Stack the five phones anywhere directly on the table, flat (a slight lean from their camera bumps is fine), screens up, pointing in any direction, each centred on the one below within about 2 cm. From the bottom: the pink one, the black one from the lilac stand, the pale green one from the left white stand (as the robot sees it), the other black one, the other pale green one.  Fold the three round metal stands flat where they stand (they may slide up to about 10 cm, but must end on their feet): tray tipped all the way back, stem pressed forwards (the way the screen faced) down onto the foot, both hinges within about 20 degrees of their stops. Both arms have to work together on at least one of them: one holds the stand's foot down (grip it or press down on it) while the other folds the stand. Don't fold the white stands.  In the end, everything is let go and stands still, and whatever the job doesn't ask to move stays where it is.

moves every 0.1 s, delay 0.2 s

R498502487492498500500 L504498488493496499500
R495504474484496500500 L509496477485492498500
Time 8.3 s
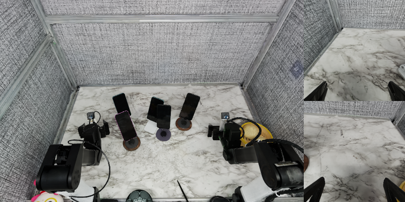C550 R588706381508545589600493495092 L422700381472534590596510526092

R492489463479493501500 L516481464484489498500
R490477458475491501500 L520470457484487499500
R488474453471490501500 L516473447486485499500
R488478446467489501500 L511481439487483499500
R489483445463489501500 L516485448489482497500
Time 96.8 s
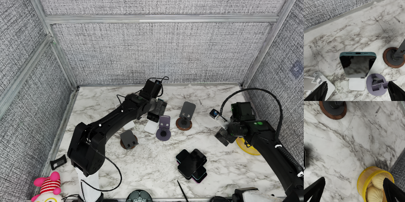C550 R583684360498585552568463563091 L502679394522575562591507459091

L504509515503500499500
L504501513504500499500
L502499512504500499500
L502500512503500499500
L500503511
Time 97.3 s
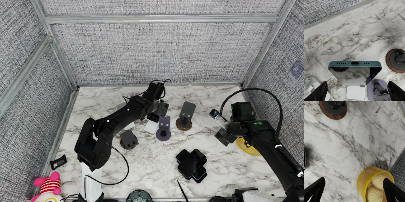C550 R583684360498585552568463563091 L505687398521576562591507459091

L500505511
L499505511
L498503510
L498500509
L498498508
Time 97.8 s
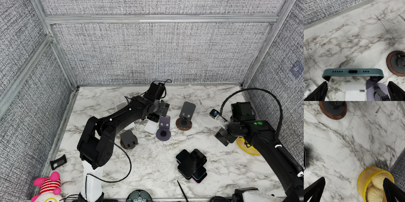C550 R583684360498585552568463563091 L506689399522576562591507459091

L498497507
L498498507
L497498506
L498498506
L499499504
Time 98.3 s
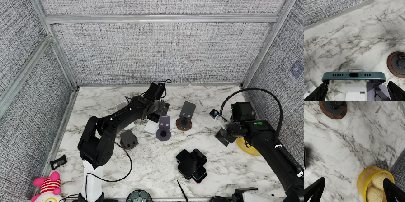C550 R583684360498586552568463563091 L506689400522575562591507459091

hold
hold
hold
hold
L498499500499500500464
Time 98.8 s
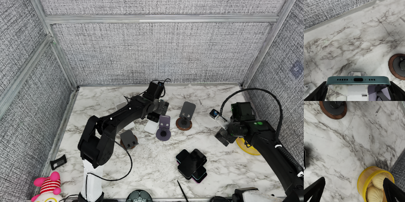C550 R583684360498586552568463563091 L505689402522574563591508459091

L496499501499500501464
L496497501499500501482
L497496501500500501486
L498489502500499500486
L499481504501499500486
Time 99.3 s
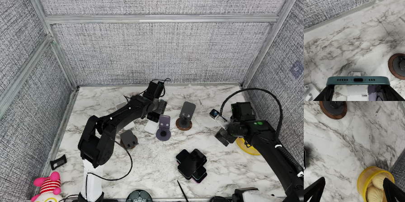C550 R583684360498586552568463563091 L505689402522574563591507459071

L499473505500498500490
L500467504
L501469498497494499490
L501476489493491499490
L505492475486486498490
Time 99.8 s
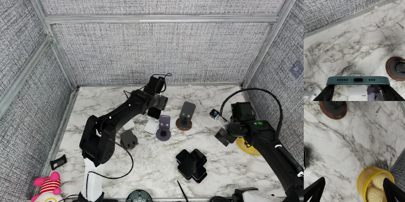C550 R583684360498586552568463563091 L507681404523574563591507459071

L506506462482482497490
L511517452479481497490
L512521448478481497490
L506515461483484498490
L505513462483483498490
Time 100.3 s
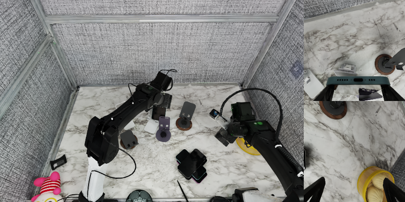C550 R583684360498586552568463563091 L511678396518582554596497472071

L507511461483482498490
L506508467486485498490
L510511460484486498490
L511513455481485497490
L508510463484487498490
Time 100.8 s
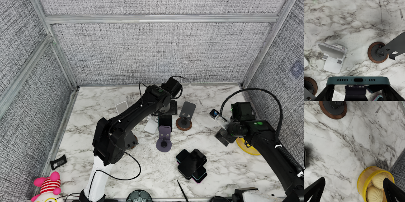C550 R583684360498586552568463563091 L516683384513590541599491490071

L509512459482486498490
L510512455481485498490
L507510462484487498490
L510511458482486498490
L511512455481485498490
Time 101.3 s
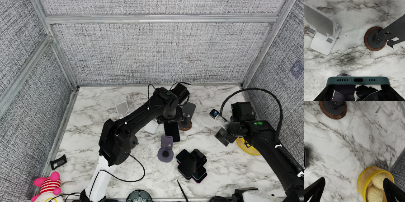C550 R583684360498586552568463563091 L522687373512596526599486507071

L508510462483487499490
L509512457481487499490
L511511454479485498490
L506508462483488499490
L508510463482487500490
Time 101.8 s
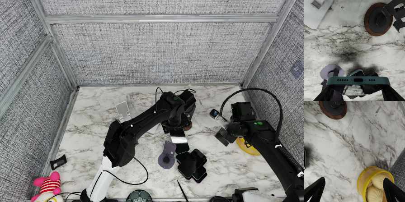C550 R583684360498586552568463563091 L528691362515598512596483523071

L510512463479486500490
L512516463476484499490
L515516462474483499490
L516514462474482498490
L518511463474482497490
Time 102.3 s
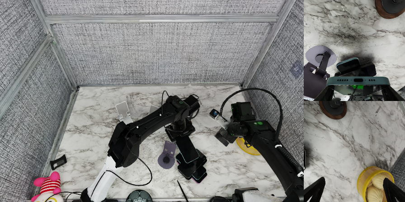C550 R583684360498586552568463563091 L535696352519598495590484541071

L516513464476484498490
L514514468478486499490
L508513473482489500490
L502516477486493503490
L497516479489495504490
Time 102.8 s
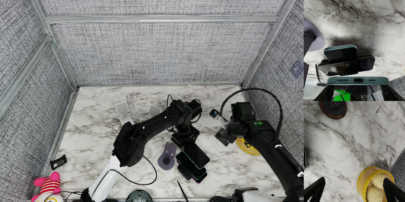C550 R583684360498586552568463563091 L543701345528593478580490559071

L495515481491497504490
L494515481491498505490
L493511482492498505490
L493510482492499505490
L491512482492499505490
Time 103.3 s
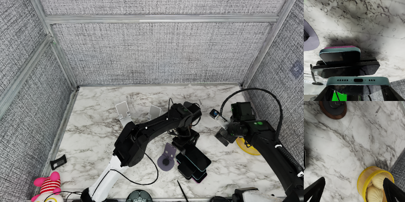C550 R583684360498586552568463563091 L544706344529592474577493563071

L490512481492500506490
L490510482493500506490
L491507483493500505490
L491505483493499505490
L491505483493499505490
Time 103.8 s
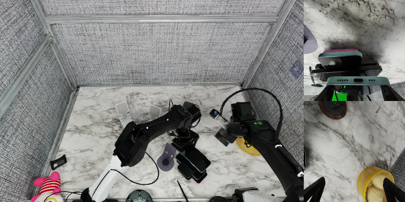C550 R583684360498586552568463563091 L543708343529592474577494564071

L491504483493500505490
L491504483493500505490
L492502484494500505490
L493501487495499504490
L495500492497499503490
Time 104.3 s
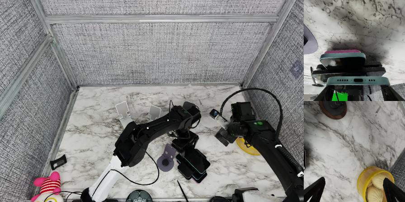C550 R583684360498586552568463563091 L543709342527592472577497564071

L497499497
L499497500
L500497501
L501497502
L501497502
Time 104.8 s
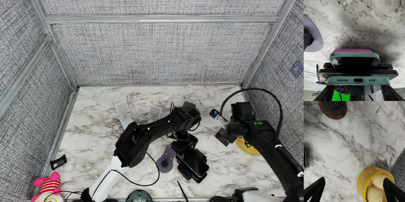C550 R583684360498586552568463563091 L541710339524592468577502564071

L501497502
L501497502
L501497501
L501497502
L501497501
L501497501
L501497501
L501498501
L501498501
L501498501
L501498501
L501500502
L501503502
L501505502
L501508502
L501511502
L500513501
L499515500
L499516500
L499516501
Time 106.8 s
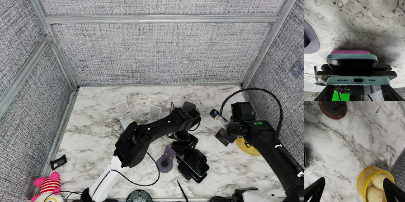C550 R583684360498586552568463563091 L542711339525592469577501564071

L500516501
L499517501
L499519500
L498520500
L499520500
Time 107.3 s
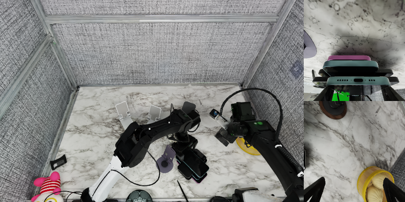C550 R583684360499586552568463563091 L542714339526592469577500564071

L500500500500500500490
L500500500
hold
hold
L500500500500500500519
L500498501500500500518
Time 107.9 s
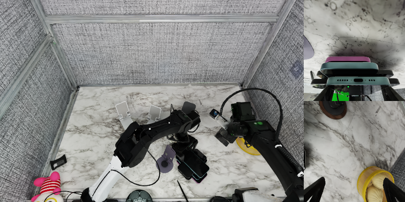C550 R583684360499586552568463563091 L542714339527591469577499564071

L500494501500500500514
L499490500
L496484498499500502500
L492479495498501504500
L496472499500504502500
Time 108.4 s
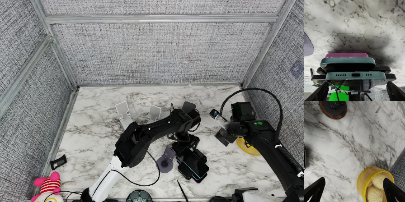C550 R583684360499586552568463563091 L543712339527591469577499564088

L499470503502507500500
L500477506505513497500
L500489507508518495500
L495504505508520497500
L495507505510521497500
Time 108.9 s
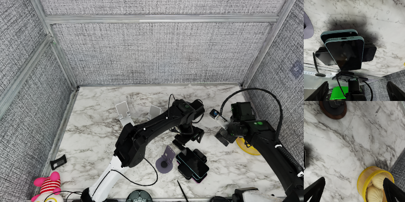C550 R583684360499586552568463563091 L546696341532591473580490559088

L495504506511520496500
L495500506512520496500
L495498506511517496500
L495496506510514496500
L496499505508510497500
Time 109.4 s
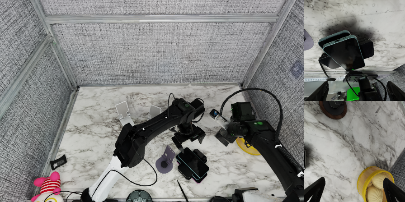C550 R583684360499586552568463563091 L545695341531591474590480538088

L497502505506506499500
L498505506505504500500
L498506506504502501500
L498506506503502501500
L498506506503502501500
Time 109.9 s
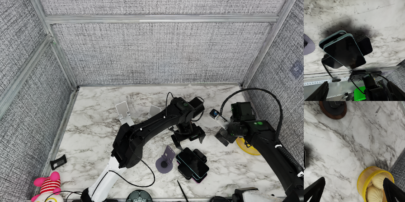C550 R583684360499586552568463563091 L544693341532591475592475529088

L499506505
L499506504
L499505503
L499505502
L499504501
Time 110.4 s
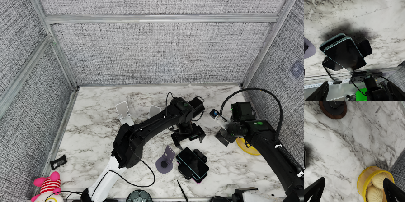C550 R583684360499586552568463563091 L544693342532592477593474526088

L499503501
L499503500
L500503500
L500503499
L500503499
L500503499
L500502499
L500503500
L500503500
L500502500
L500502500
L500502500
L500502500
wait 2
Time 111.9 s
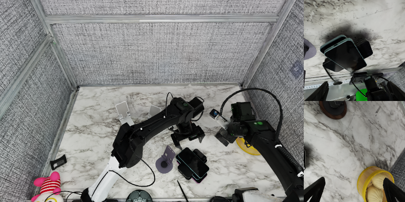C550 R583684360499586552568463563091 L544694343531592477593475526088

hold
hold
L500496501505506498500
L499494503509512496500
L498490502513518494500
L498485502516522492500
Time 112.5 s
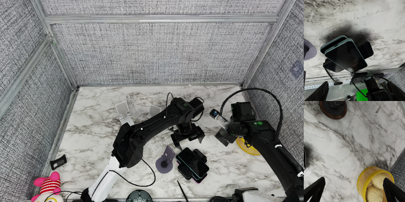C550 R583684360499586552568463563091 L544694343531592477593475526088

L498476501519525490500
L499467502521526488500
L499466502522526488500
L499468501521526489500
L498473499521526491500
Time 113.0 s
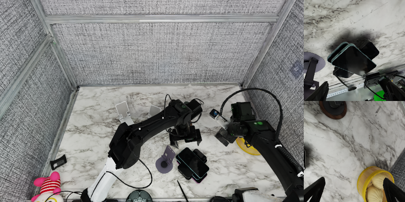C550 R583684360499586552568463563091 L540695343529594482595470498088

L499476498521526492500
L498476496521526493500
L498475497522527492500
L497474497522526492500
L497475497522526492500
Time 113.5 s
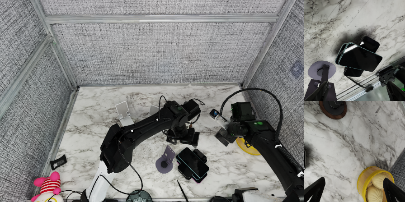C550 R583684360499586552568463563091 L537691342530595491588469465088

L497475498522526493500
L498477497523526493500
L497478497523526494500
L496479497523526494500
L497478498523526494500
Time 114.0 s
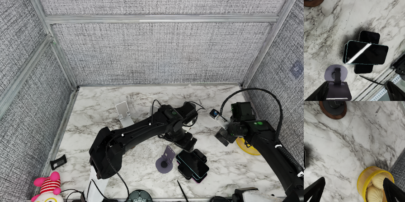C550 R583684360499586552568463563091 L532689340531595500572476435088

L497479498523526494500
L497480497523526495500
L497480496523526495500
L497481496523525496500
L496482497523525496500
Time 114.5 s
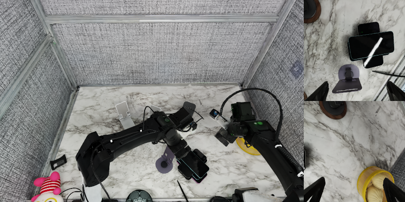C550 R583684360499586552568463563091 L527688338533594510549492413088

L496483497523525496500
L496483497523525496500
L497484497523525497500
L498484497523525497500
L498485497523525497500
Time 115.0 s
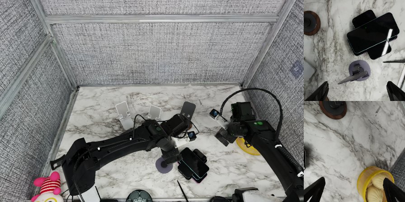C550 R583684360499586552568463563091 L521688335534592519522512403088

L497485497523525497500
L497485498523525498500
L498485498523525498500
L499486498523525498500
L499488497522525499500
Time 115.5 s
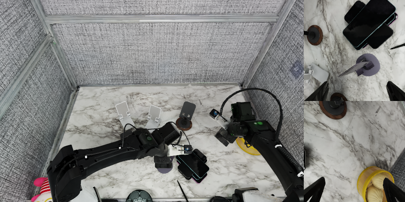C550 R583684360499586552568463563091 L516689333537589527492532405088

L500488497522525499500
L501487497522525499500
L501487497522524499500
L502487498522524499500
L505486499517518497500
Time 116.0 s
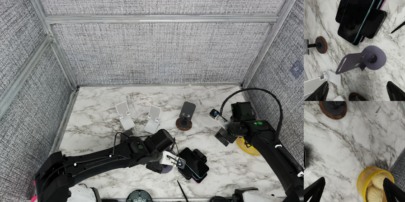C550 R583684360499586552568463563091 L512691331540585533464548420088

L505486499517518498500
L505486499517519498500
L503488497516518498500
L503489496515516498500
L505488497511512496500
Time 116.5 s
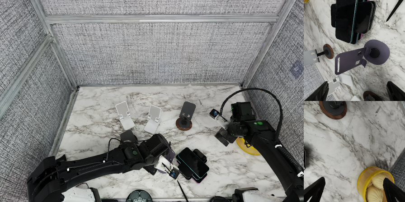C550 R583684360499586552568463563091 L509691331544582537444557440088

L506488498509508495500
L507487500506505494500
L507487500505504494500
L507486499504503493500
L507486499504502493500
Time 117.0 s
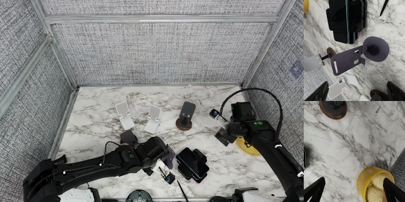C550 R583684360499586552568463563091 L508692330545580539437559450088

L507487500504502493500
L506488500503502494500
L504493500502501496500
L502498499
hold
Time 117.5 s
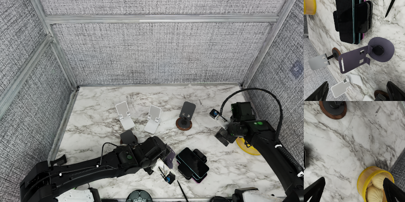C550 R583684360499586552568463563091 L510689330550577541439564454088

hold
hold
hold
L505503503499500500488
L510507506498501499488
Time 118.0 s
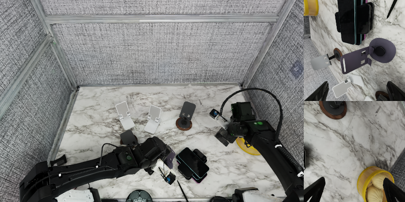C550 R583684360499586552568463563091 L510689330551576541439565455088

L516513510497501500509
L520519512496501501515
L522517515497501499508
L524510517499501496500
L521500515500501495500
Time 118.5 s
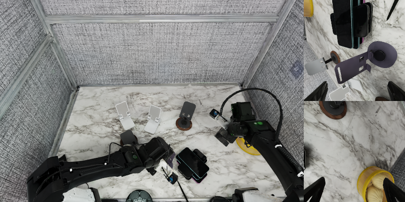C550 R583684360499586552568463563091 L513695331549579538437562453091

L520495513504501490500
L519494513507500487500
L514501510509500485500
L506508506509500487500
L504505505508500489500
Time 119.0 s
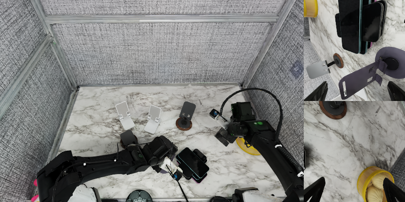C550 R583684360499586552568463563091 L519698335555573540442568455091

L506497506507499490500
L507493507507499491500
L504497505505499493500
L501501504504499495500
L501502503504499496500
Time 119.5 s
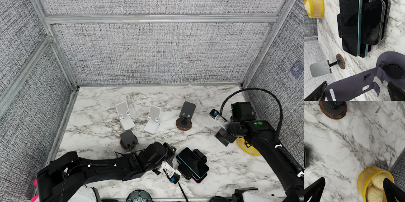C550 R583684360499586552568463563091 L519702335561565545449576460091

L502500504503500497500
L502499503502500498500
L503499503
L501501503
L500502502
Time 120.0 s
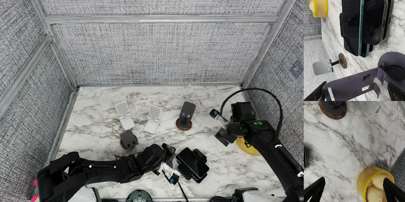C550 R583684360499586552568463563091 L519702336564561547452579462091

L500502502
L500503502
L500503501
L500503501
hold
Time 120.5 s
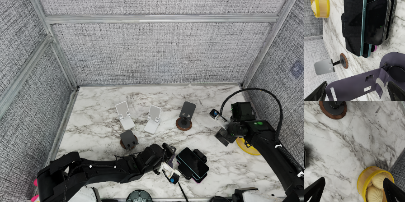C550 R583684360499586552568463563091 L519702336564560547453580463091

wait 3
L501500501
L503501502
L503501502500500500474
L503499502500500500474
L500500500500500501484
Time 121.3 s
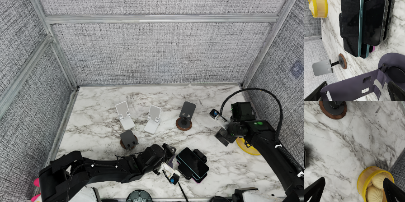C550 R583684360499586552568463563091 L519703336564561547452579462087

L500499500500500501484
L501493503500499501484
L501487505500499500490
L500482513500494499490
L499478520501490498490
L498475533502482497490
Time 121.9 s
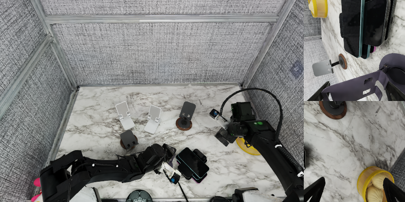C550 R583684360499586552568463563091 L520703336563562547451579462083

L498473542503477495490
L498477547503474495490
L496483548502472496490
L495487547501472496490
L494488547502472496490
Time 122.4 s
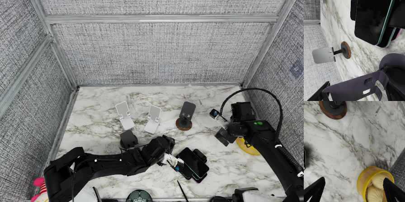C550 R583684360499586552568463563091 L519699348552562559459579454083

L494487547502472496490
L494487547502472496490
L495487545503474496490
L495488541503476496490
L495489531503482496490
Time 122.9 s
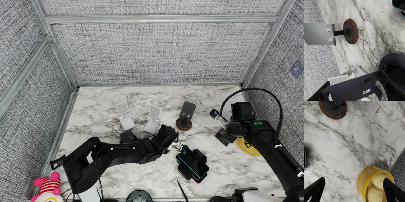C550 R583684360499586552568463563091 L518699364531562572474578443083

L496492526503486496490
L497494523503489497490
L499494522503491497490
L500492518503492497490
L500492514503494497490
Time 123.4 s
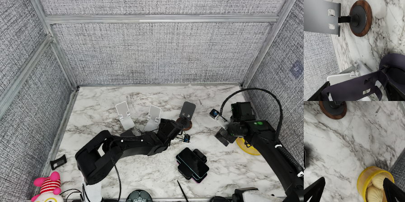C550 R583684360499586552568463563091 L517701373518562577484579440083

L501492511503495497490
L501495511502496497490
L501494511503496497490
L500495509503496497490
L500498507502497497490
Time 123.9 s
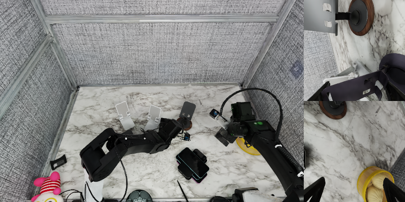C550 R583684360499586552568463563091 L517703376516562577485578439083

L499498506502497498490
L499498506501497498490
L499498505501497498490
L499498505501497498490
L499498505501497498490
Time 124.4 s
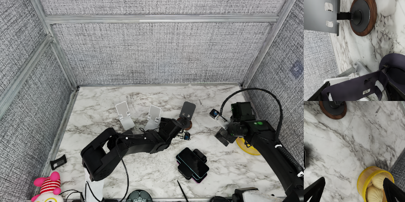C550 R583684360499586552568463563091 L517703376516561577486579440083

L499498505501497498490
L499498505
L499498504
L499498502
L500498501
L500498501
